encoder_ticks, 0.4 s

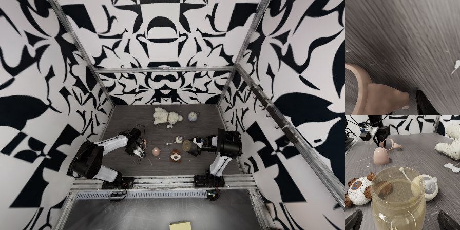R joints -13 104 31 -20 -78 -93, 239 -194 60, 22 95 -21, 97 -23 0, 95. L joints -20 87 42 -41 -6 100, 217 236 19, 6 8 -100, -85 53 -1, 28. Camera -135 -57 893, 64 -1 -77, -2 -100 0
1896,3232,2397,1821,1161,987,95,1820,3033,2523,1579,1974,3191,28

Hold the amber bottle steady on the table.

1916,3251,2362,1972,1135,1093,95,1821,3033,2523,1579,1974,3191,27
